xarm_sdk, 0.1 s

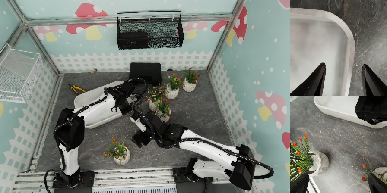R 178 -29 179, 34 59 -73, 75 -64 -16, 91. L 370 39 95, 30 -10 -95, -87 -43 -23, 50. Camera -133 -45 957, 56 -3 -83, -4 -100 1
right.set_servo_cartesian([177.7, -28.8, 178.6, -167.4, -41.4, 41.2])
right.set_gripper_position(845)
left.set_servo_cartesian([370.4, 38.5, 94.9, -166.5, -12.6, -66.9])
left.set_gripper_position(466)

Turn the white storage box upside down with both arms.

right.set_servo_cartesian([177.6, -28.9, 178.3, -167.4, -41.4, 41.2])
right.set_gripper_position(850)
left.set_servo_cartesian([368.7, 38.7, 74.2, -168.2, -10.3, -66.2])
left.set_gripper_position(464)
